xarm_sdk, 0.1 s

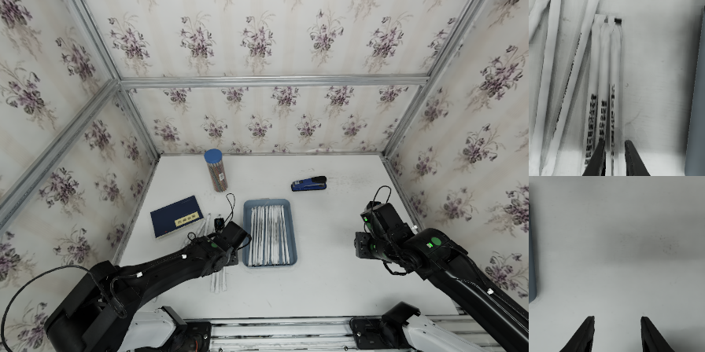R 203 -245 166, 46 -4 -89, -9 -100 0, 40. L 230 189 32, 40 9 -91, 13 -99 -3, 16. Camera -60 51 789, 65 -1 -76, -2 -100 0
right.set_servo_cartesian([203.5, -244.8, 165.5, 179.9, -27.5, -5.1])
right.set_gripper_position(373)
left.set_servo_cartesian([229.8, 189.3, 31.6, -177.8, -23.9, 6.9])
left.set_gripper_position(151)

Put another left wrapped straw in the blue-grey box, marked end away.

right.set_servo_cartesian([203.6, -244.8, 165.4, 179.9, -27.4, -5.1])
right.set_gripper_position(378)
left.set_servo_cartesian([231.8, 186.5, 33.9, -179.1, -23.8, 6.6])
